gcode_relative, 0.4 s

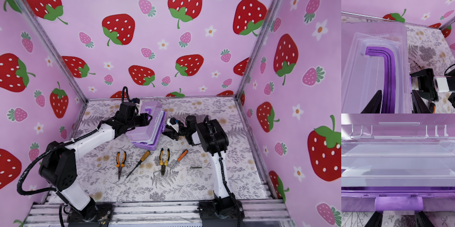R 428 -46 57, 26 95 -19, 97 -26 0, 45. L 431 45 181, 64 -46 -61, -25 -88 41, 42. Camera -121 -100 900, 63 2 -78, -2 -100 -3

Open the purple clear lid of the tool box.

T1 G91 G1 X1.3 Y0.3 Z-1.8 A1.4 B-0.6 C-0.4 S0.0
T2 G91 G1 X10.4 Y36.8 Z18.6 A-16.0 B4.5 C-1.0 S0.0
